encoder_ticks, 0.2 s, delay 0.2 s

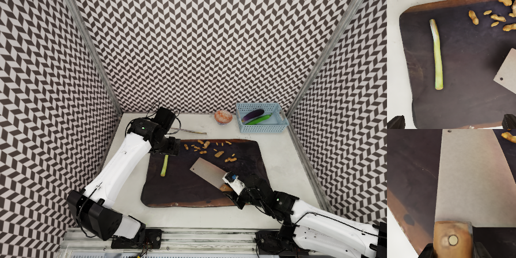R joints 51 53 24 -12 -1 -2, 177 -79 105, 45 59 -67, 80 -60 0, 36. L joints -25 84 90 -76 -6 -18, 295 192 246, 34 -4 -94, -10 -99 1, 90. Camera -101 74 865, 63 0 -77, 1 -100 1
2632,2656,2317,1914,2036,2030,36,1767,3004,3076,1180,1981,1845,90

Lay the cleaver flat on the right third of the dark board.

2633,2656,2319,1951,2042,2034,0,1767,3004,3076,1180,1981,1845,90
